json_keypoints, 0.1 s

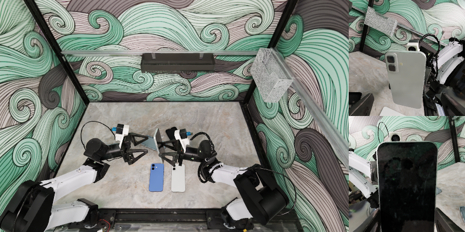R 227 -12 235, 14 99 8, 93 -10 -37, 71. L 231 62 269, 17 -98 11, -92 -12 39, 93. Camera -133 -63 885, 65 0 -76, 0 -100 0
{"right": {"points": [210.3, -130.2, 226.2, 184.9, -7.1, 251.9, 268.8, -16.3, 218.8]}, "left": {"points": [210.5, 179.4, 255.4, 179.5, 55.5, 290.8, 282.6, 68.5, 247.3]}}

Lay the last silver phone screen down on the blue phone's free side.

{"right": {"points": [204.2, -132.0, 242.2, 178.7, -11.6, 270.4, 253.8, -16.1, 249.1]}, "left": {"points": [207.9, 182.0, 271.2, 170.7, 59.5, 306.1, 279.3, 70.3, 276.7]}}
